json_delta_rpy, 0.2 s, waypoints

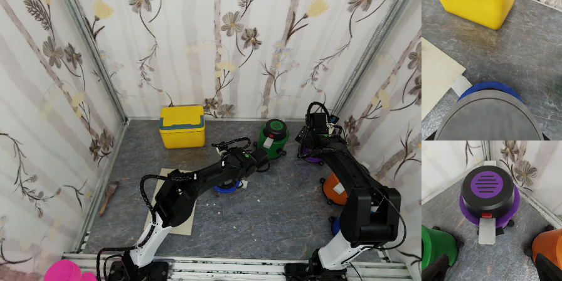R 439 -367 205, 57 -44 -70, -66 -75 -6, 98. L 359 -4 118, 50 28 -82, 50 -87 1, 88. Camera -133 39 920, 63 2 -77, 2 -100 -1

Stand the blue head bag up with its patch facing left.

{"right": {"position": {"x": 0.1, "y": 0.0, "z": 0.1}, "grip": 1.00}, "left": {"position": {"x": -0.3, "y": 0.7, "z": 0.9}, "rotation": {"roll": 0.1, "pitch": 0.4, "yaw": 0.0}, "grip": 0.70}}
